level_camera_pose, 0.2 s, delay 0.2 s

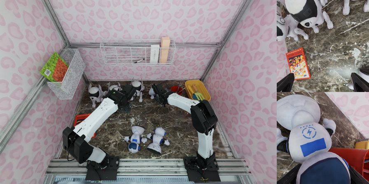R 190 784 579, 23 71 67, 76 -56 34, 75. L -139 664 408, -27 86 43, 92 36 -14, 97. Camera 884, -1 79 62, 100 1 0
R548696395523571567576444534075 L465666352473586543592536486097

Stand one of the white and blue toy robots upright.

R548682398514577562551441562055
